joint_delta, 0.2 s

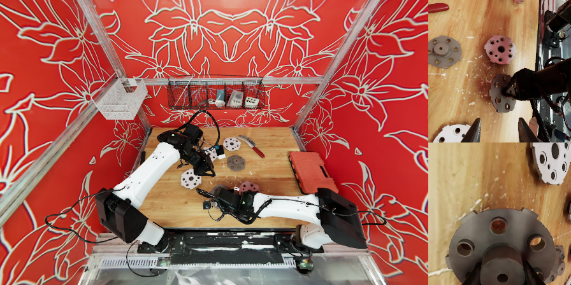R joints 70 96 54 -22 19 -36, 183 29 69, 46 30 -83, 85 11 51, 42. L joints -26 90 87 -72 34 47, 246 77 235, -6 -60 -80, -97 -15 19, 36. Camera -60 64 791, 64 1 -76, 0 -100 -1

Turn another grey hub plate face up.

R524443418670618473458
